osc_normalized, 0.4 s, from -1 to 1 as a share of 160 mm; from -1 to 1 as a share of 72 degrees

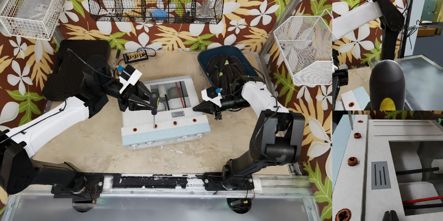R 245 -171 180, -2 93 -37, 100 3 3, 0. L 180 -10 336, -44 -90 -1, -90 43 9, 27. Camera -113 -36 834, 48 -2 -88, -2 -100 1

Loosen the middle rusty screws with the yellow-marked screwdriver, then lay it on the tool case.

[-0.003, 0.002, 0.000, 0.000, 0.000, 0.000, 1.00, 0.004, 0.000, -0.004, -0.004, 0.007, 0.001, 1.00]
